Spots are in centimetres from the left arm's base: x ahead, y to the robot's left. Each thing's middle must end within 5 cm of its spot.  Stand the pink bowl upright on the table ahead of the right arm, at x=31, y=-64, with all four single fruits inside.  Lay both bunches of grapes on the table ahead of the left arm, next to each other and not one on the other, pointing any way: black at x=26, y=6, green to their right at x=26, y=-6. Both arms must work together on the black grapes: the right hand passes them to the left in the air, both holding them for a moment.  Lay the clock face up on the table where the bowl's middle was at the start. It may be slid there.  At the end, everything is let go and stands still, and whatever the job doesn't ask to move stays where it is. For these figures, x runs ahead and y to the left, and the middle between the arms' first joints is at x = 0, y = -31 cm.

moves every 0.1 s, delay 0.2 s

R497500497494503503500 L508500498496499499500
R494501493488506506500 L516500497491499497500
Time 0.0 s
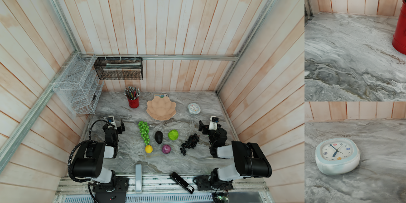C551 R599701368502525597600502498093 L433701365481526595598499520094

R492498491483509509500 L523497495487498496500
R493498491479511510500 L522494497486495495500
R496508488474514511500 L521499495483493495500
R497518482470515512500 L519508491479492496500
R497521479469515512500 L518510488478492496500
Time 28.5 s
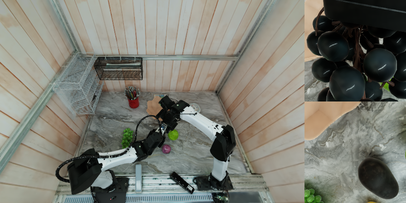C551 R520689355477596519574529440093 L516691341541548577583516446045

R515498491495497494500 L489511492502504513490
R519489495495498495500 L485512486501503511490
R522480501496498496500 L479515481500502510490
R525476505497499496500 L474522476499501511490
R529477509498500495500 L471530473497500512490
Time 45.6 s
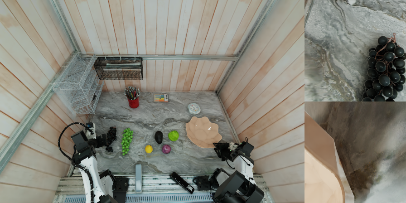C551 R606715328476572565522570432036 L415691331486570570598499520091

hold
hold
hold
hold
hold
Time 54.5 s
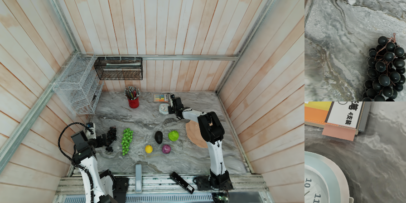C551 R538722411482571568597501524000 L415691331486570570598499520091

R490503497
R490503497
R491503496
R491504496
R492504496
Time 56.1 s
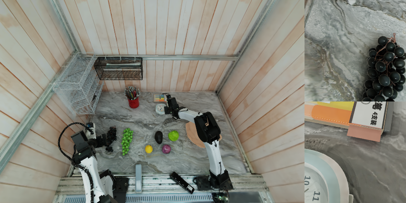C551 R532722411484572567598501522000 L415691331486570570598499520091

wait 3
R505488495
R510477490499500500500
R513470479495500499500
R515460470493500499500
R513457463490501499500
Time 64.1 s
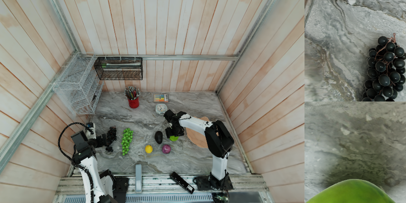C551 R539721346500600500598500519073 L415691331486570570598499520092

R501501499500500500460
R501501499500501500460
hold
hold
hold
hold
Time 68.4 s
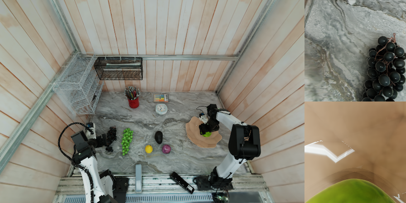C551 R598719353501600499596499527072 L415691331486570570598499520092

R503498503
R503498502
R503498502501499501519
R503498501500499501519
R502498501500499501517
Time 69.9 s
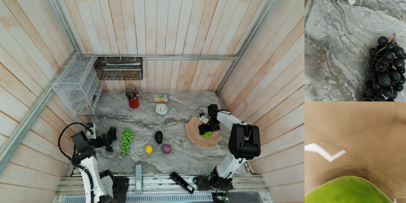C551 R600719354501600499596499528090 L415691331486570570598499520092

hold
R499487500
R498474500
R493463500501501500500
R488456498
R479457494501503500500
R469461491501503500500
R462471489500504500500
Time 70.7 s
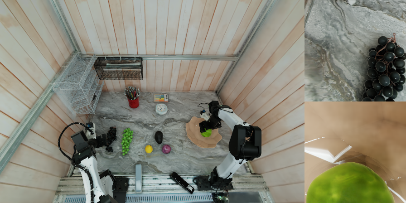C551 R598709355501600500596499527090 L415691331486570570598499520092

R459479488499506500500
R458485490500507500500
R458488493501508500500
R458491494502509500492
R458492495502509501492
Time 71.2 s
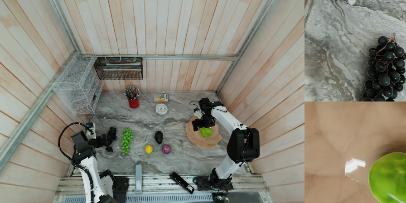C551 R581703352501600498596499526090 L415691331486570570598499520092

R458494496502509501495
R458495496501509500500
R457497497501509500500
R457499496500509500500
R458500495500509500500
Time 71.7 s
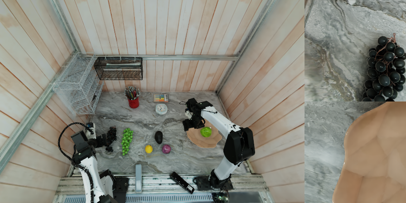C551 R563700350500600500598500521083 L415691331486570570598499520092

R458499496500509500500
R458499496500509499500
R458499496500509499500
R458499495500509499500
R459500494500509499500
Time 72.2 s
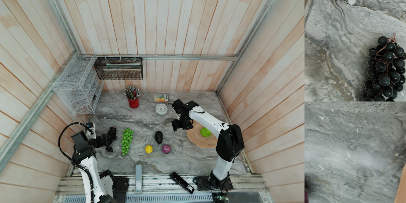C551 R545700348500600499599500515082 L415691331486570570598499520092

R459499495500509499500
R459500494500508499500
R473500496500507499500
R476500495500506499500
R479500495500506499500
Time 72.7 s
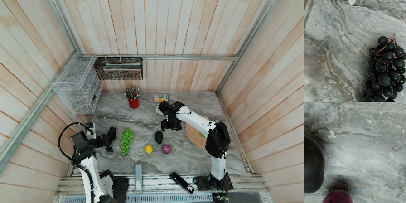C551 R527700347499600500600501509082 L415691331486570570598499520092

R476499497500505499500
R482500496500503499500
R486501496500503499500
R489501496500503499500
R488500497500503499500
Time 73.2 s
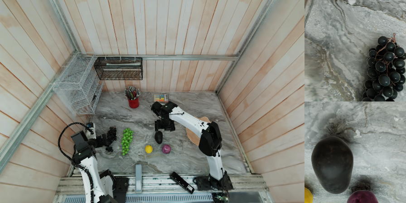C551 R520700346500600499600500504082 L415691331486570570598499520092

R487501497
R489501497
R490501497
R490501497500502499500
R490501497
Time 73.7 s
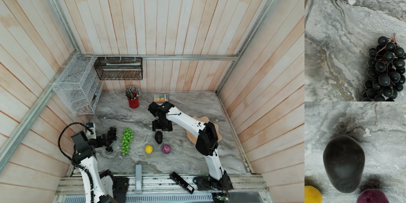C551 R516699345500600499600500502082 L415691331486570570598499520092

R493501497
R496501497
R498501498
R498501498
R498501499
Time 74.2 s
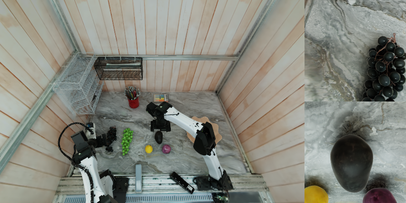C551 R514699345500600499600500501082 L415691331486570570598499520092

hold
hold
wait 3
R500511501
R500522501501501500500
R500534501
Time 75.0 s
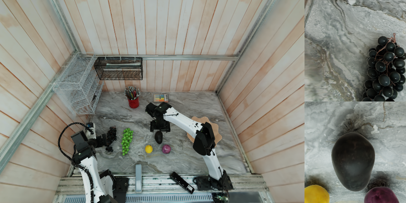C551 R513700344500600499600500500082 L415691331486570570598499520092

R499539501502502500500
R497526504503502502500
R495523505504502502500
R495522505503501502500
R497525503
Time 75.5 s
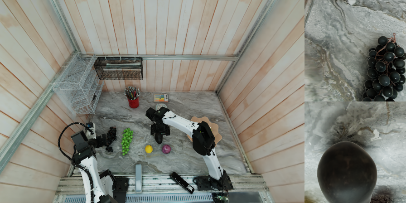C551 R514711344501600498600499498082 L415691331486570570598499520092

R499520502
R500519502
R500516501502501500500
R501516500
R501516500
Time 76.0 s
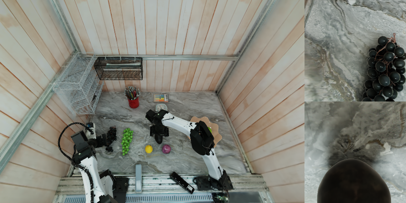C551 R513718344500600499600500498082 L415691331486570570598499520092

R501515500
R501515500
R502515500
R502512500
R502510499
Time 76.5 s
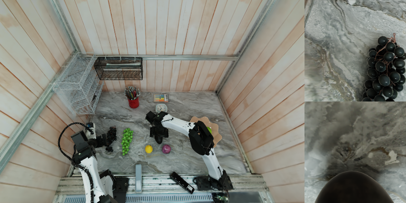C551 R512722345500600500600500497082 L415691331486570570598499520092

R503507499
R504506498
R504506498
R504506498500500499460
R503504499500500499460
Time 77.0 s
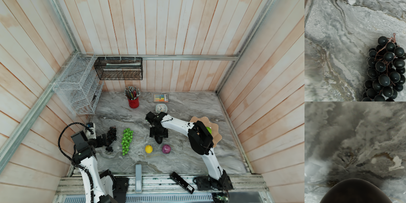C551 R512723345500600500600500497082 L415691331486570570598499520092

R501501500500500500460
R501501500500500500460
R501501500500500500460
R501501500500500500460
hold
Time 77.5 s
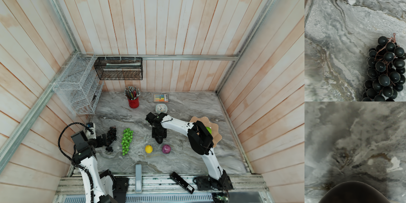C551 R513724344500600500600500497053 L415691331486570570598499520092

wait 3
R501487500
R501474499
R504460499500501500490
R505447501
R513442501501503502490
R522439501502505502490
R533446500502507502490
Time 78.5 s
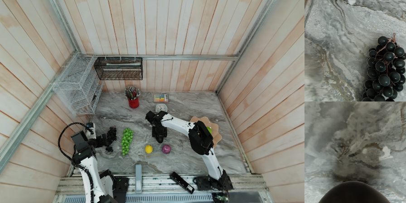C551 R514717344502600499600498497053 L415691331486570570598499520092

R541454502501509502490
R549468502501510501490
R551478501500511500490
R549484500500510501490
R546486502502510502490
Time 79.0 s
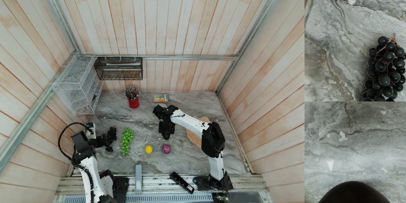C551 R528705344502600499599498487053 L415691331486570570598499520092

R544486504503509503490
R542485505504509503490
R542485506504508503490
R542487506504508503490
R543488505503507503490
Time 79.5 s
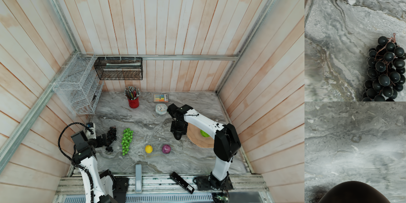C551 R547704344503600497596497472053 L415691331486570570598499520092

R543488505503507503490
R543490504503507503490
R543491503504507503490
R541497503504506502490
R539502504504505502490
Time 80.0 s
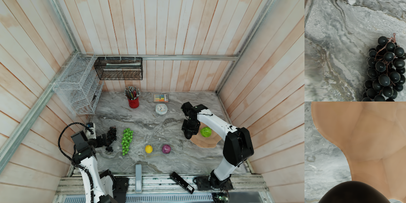C551 R566704345502600497591497459053 L415691331486570570598499520092

R525501505503502502490
R518507505504501502490
R512509506504500502490
R512513505504501502490
R510506507504501502490
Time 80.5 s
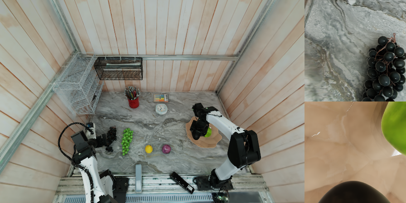C551 R577709345502600497588497453053 L415691331486570570598499520092

R505505508504500502490
R502505507504499502490
R501507505503499502490
R502507504
R502506505
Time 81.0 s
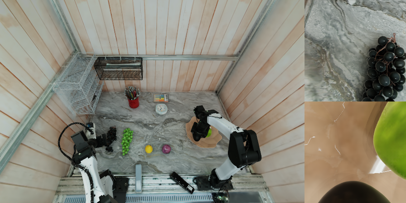C551 R579714345501600499588498452053 L415691331486570570598499520092

R502506505
R502507505
R501507504
R501504504
R501501503
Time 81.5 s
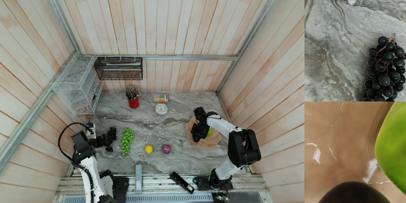C551 R580717346501600500588499452053 L415691331486570570598499520092

R501499503
R501499503
R501499502500500501520
R501498502500500501520
R501498502500500501518
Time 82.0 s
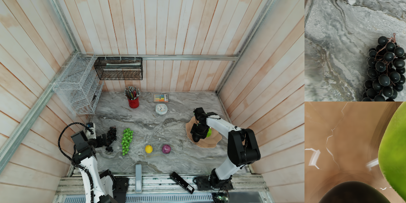C551 R580718346501600501588500452054 L415691331486570570598499520092

R500498502
R499498501
R498498501
R498498501
R499498501
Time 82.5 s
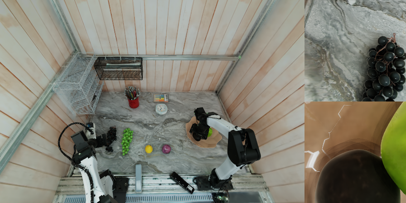C551 R580718346501600501588500452072 L415691331486570570598499520092

R499498501
hold
hold
hold
hold
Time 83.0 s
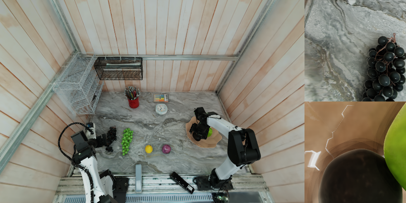C551 R580718347500600501588500452072 L415691331486570570598499520092

R499488500
R497476499
R489467497
R481463493
R471468487
R465474484
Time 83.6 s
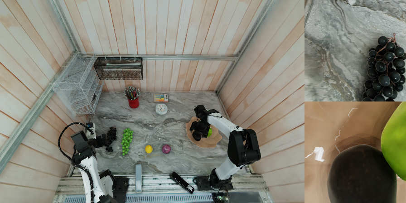C551 R578711348500600501588500453072 L415691331486570570598499520092

R462483482
R462487483500504500500
R461490485501505500500
R461492487501505500500
R461493488501505500500
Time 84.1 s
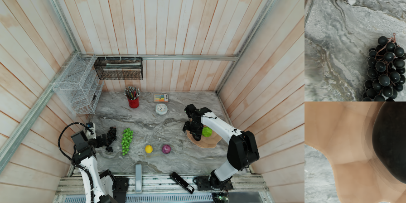C551 R562705342500600500590500456072 L415691331486570570598499520092

R461496488500505500500
R462499487499505499500
R461500487499505499500
R461499487500505499500
R461498487500505499500
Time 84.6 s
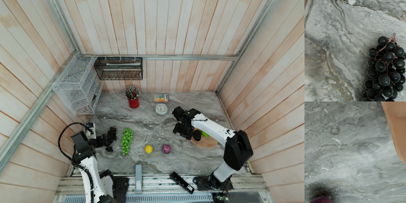C551 R546703337499600500589501455072 L415691331486570570598499520092

R462498487500505499500
R462498488500504499500
R462499487500504499500
R462499487500504499500
R463499486499504498500
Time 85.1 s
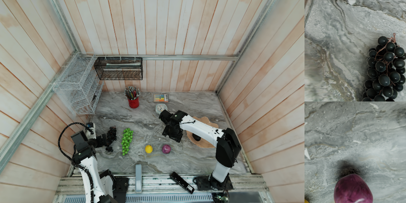C551 R529701333499600501589501455072 L415691331486570570598499520092

R463499486499504498500
R464499486499504498500
R464499485499503498500
R478500488499503498500
R481501488499503498500
